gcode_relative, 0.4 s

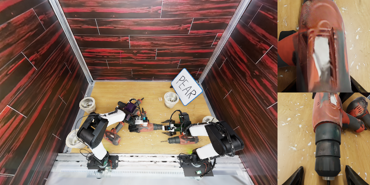R 223 -120 28, 22 82 -53, 91 2 40, 70. L 225 68 35, -7 -51 -86, -100 4 6, 69. Camera -134 62 897, 63 0 -78, 0 -100 -1

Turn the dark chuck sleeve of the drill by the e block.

T1 G91 G1 X-0.8 Y2.3 Z-1.3 A0.0 B0.0 C0.3 S70.3
T2 G91 G1 X0.0 Y0.0 Z0.0 A0.0 B0.0 C0.0 S27.9
